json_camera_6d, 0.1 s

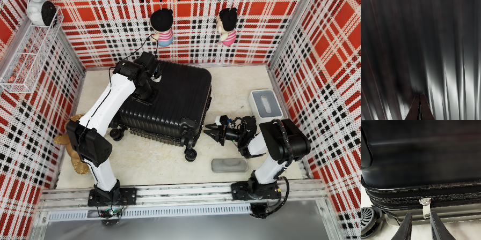R 124 42 939, -93 -19 31, 33 -79 51, 27. L -127 -78 856, 8 28 95, 91 37 -19, 0. Camera 930, -1 -50 -86
{"right": {"position": [0.124, 0.042, 0.939], "rotation": [-0.145, -0.575, -0.805, 0.333, -0.795, 0.507], "gripper": 0.027}, "left": {"position": [-0.127, -0.078, 0.856], "rotation": [0.402, -0.886, 0.229, 0.912, 0.365, -0.188], "gripper": 0.000}}

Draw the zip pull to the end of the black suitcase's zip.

{"right": {"position": [0.117, 0.031, 0.939], "rotation": [-0.133, -0.558, -0.819, 0.349, -0.800, 0.488], "gripper": 0.027}, "left": {"position": [-0.131, -0.051, 0.868], "rotation": [0.414, -0.846, 0.336, 0.909, 0.366, -0.199], "gripper": 0.000}}
